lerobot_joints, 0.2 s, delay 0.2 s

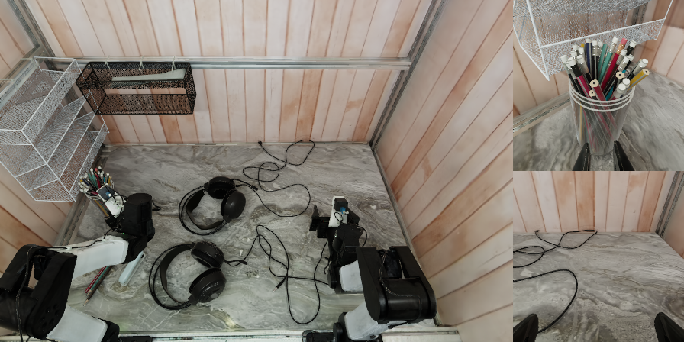R joints 1 89 10 68 3 0, 361 -312 107, 98 -5 -20, -5 -100 1, 94. L joints -15 88 34 25 -59 -29, 372 356 137, 66 71 -26, 74 -67 5, 19. Camera -115 -65 889, 63 -2 -78, -2 -100 1
{"right_j1.pos": 0.6, "right_j2.pos": 89.3, "right_j3.pos": 10.5, "right_j4.pos": 68.1, "right_j5.pos": 3.5, "right_j6.pos": -0.4, "right_grip.pos": 100, "left_j1.pos": -15.3, "left_j2.pos": 88.3, "left_j3.pos": 33.7, "left_j4.pos": 25.1, "left_j5.pos": -58.6, "left_j6.pos": -29.1, "left_grip.pos": 21}

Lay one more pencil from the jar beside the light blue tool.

{"right_j1.pos": 0.6, "right_j2.pos": 89.3, "right_j3.pos": 10.5, "right_j4.pos": 68.1, "right_j5.pos": 3.5, "right_j6.pos": -0.4, "right_grip.pos": 100, "left_j1.pos": -15.7, "left_j2.pos": 86.6, "left_j3.pos": 35.2, "left_j4.pos": 30.6, "left_j5.pos": -61.6, "left_j6.pos": -30.0, "left_grip.pos": 22}
